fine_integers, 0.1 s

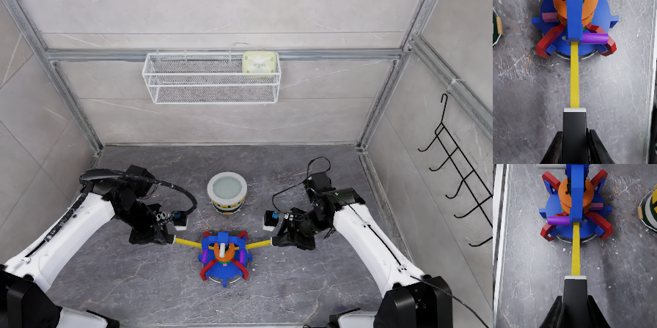R 225 -159 160, 3 56 -83, 100 -4 1, 21. L 237 173 161, 0 -34 -94, -100 2 -1, 21. Camera -120 -51 885, 65 -1 -76, -2 -100 0
22550,-15907,16007,-19231,-18550,-5990,2141,23713,17311,16104,20108,-20606,3584,2144

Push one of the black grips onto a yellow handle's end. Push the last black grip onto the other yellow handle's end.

22588,-15761,15615,-19276,-18410,-5980,1118,23727,17156,15785,20076,-20429,3666,1026
